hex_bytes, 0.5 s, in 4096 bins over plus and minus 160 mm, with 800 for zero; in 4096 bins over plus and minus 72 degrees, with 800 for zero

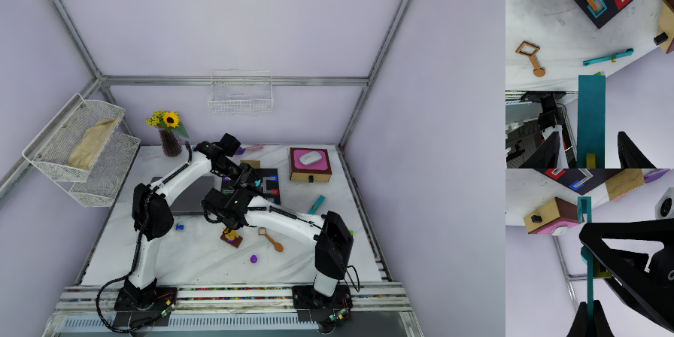R 19 634 434, 38 36 86, -84 -25 48, 5. L 13 687 467, 75 64 -19, 51 -36 78, 51. Camera 881, 1 78 63, 100 -1 0

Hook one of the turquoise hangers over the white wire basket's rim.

80B804804800800800FFF7F980381B80080080073E
